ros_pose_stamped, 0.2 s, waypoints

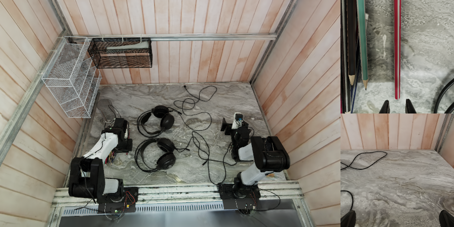R 365 -327 98, 97 -10 -21, -9 -100 3, 94. L 226 284 42, 13 0 -99, 0 -100 0, 18. Camera -192 46 986, 57 -1 -82, -3 -100 0
right_pose: {position: {x: 0.3655, y: -0.3268, z: 0.0984}, orientation: {x: 0.777, y: -0.025, z: 0.628, w: 0.042}}
right_gripper: {position: 0.0936}
left_pose: {position: {x: 0.2257, y: 0.2841, z: 0.0424}, orientation: {x: 0.998, y: 0.001, z: 0.067, w: 0.001}}
left_gripper: {position: 0.0183}

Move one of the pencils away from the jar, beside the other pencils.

right_pose: {position: {x: 0.3655, y: -0.3268, z: 0.0986}, orientation: {x: 0.777, y: -0.025, z: 0.628, w: 0.041}}
left_pose: {position: {x: 0.2389, y: 0.2958, z: 0.1079}, orientation: {x: 0.993, y: 0.023, z: 0.114, w: -0.002}}
left_gripper: {position: 0.0184}
